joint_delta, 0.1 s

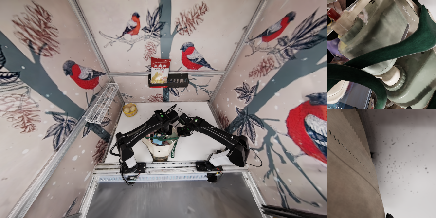R joints 44 83 71 -61 -9 43, 205 -72 167, 9 32 -94, 5 -95 -31, 9. L joints -56 97 103 -87 -3 -47, 194 40 232, 13 -7 -99, -15 -99 5, 41. Camera -120 59 884, 65 -1 -76, -2 -100 0

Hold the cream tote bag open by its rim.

R498496496513486498495 L503497491508505502499
